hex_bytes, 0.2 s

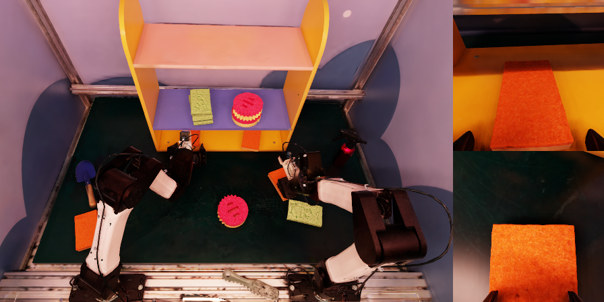R 233 835 437, -22 85 48, 92 1 40, 54. L -121 821 586, 4 30 95, 100 1 -4, 94. Camera 857, 2 82 57, 100 -3 0

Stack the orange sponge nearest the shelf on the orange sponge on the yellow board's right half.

9537E98787758488A98E17E67D36CE8307E980F09D
